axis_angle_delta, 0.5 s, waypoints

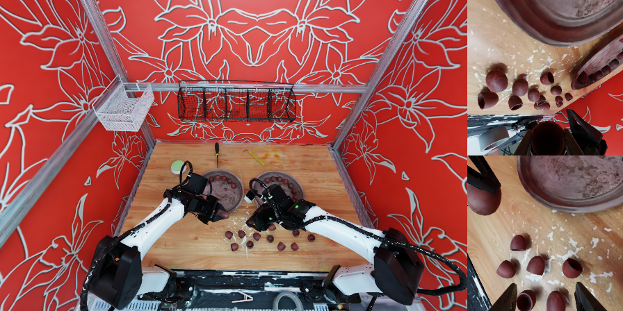R 227 -17 111, 18 60 -78, 74 -60 -29, 51. L 240 102 127, 9 -67 -74, 80 -40 45, 29. Camera -92 60 861, 66 0 -75, 1 -100 1

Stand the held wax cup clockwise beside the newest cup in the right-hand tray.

right position: -0.5 4.2 3.0; rotation: 0.85 -0.04 -0.52 21.5; gripper: 5.2
left position: 0.4 -0.7 1.5; rotation: -0.89 -0.41 0.18 14.2; gripper: 2.3
